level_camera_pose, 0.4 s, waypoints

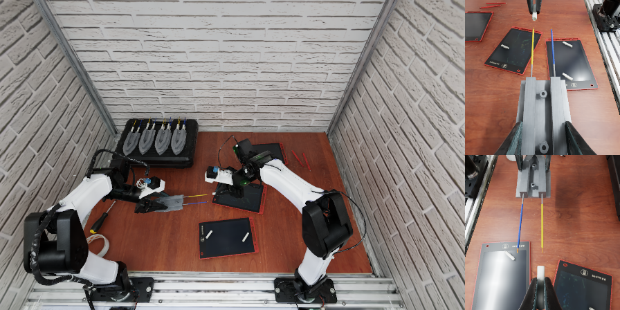R -43 732 420, -70 72 -6, -7 1 100, 5. L -240 754 392, 82 58 5, 7 -1 -100, 42. Camera 910, 1 78 63, 100 -1 0
R489683355430572494493501600005 L440689348582558505507499400042

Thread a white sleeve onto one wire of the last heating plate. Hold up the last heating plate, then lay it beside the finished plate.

R489683355431572494493502600000 L440689348582558505507499400000
